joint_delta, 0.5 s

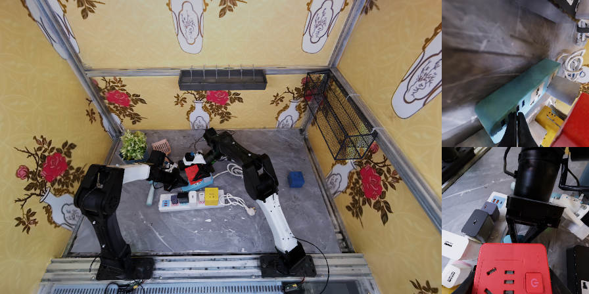R joints 31 139 121 -63 -52 -77, 360 66 115, -31 72 -61, 92 39 -2, 59. L joints -12 111 60 -20 43 -37, 350 114 43, 10 -71 -70, 26 -66 71, 0. Camera -134 -62 882, 65 0 -76, -1 -100 -1

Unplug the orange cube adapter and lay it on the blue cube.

R500507502500502495459 L501506497483473499500
